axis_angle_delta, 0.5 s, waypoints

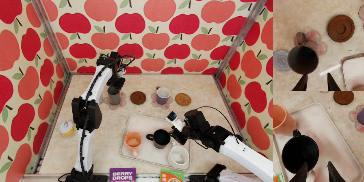R 210 -114 141, 40 50 -76, 78 -63 -1, 39. L 469 173 170, 24 -12 -96, -43 -90 0, 34. Camera -129 82 879, 63 -2 -78, -1 -100 2

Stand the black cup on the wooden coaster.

right position: 1.8 2.3 -5.7; rotation: -0.62 -0.66 0.42 0.3; gripper: 3.9
left position: 0.0 -0.1 0.2; rotation: -0.53 -0.85 0.01 0.2; gripper: 3.5
